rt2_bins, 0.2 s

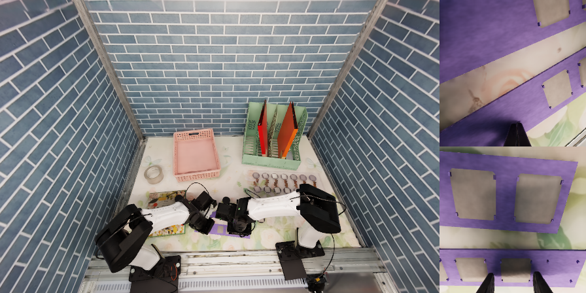R 102 -50 21, 0 1 -100, -21 -98 -1, 35. L 124 82 15, -10 -34 -93, -56 -76 34, 0. Camera -139 68 891, 66 -8 -75, -11 -99 1

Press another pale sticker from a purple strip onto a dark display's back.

0 128 127 126 126 129 128 155 128 128 128 128 128 128 255
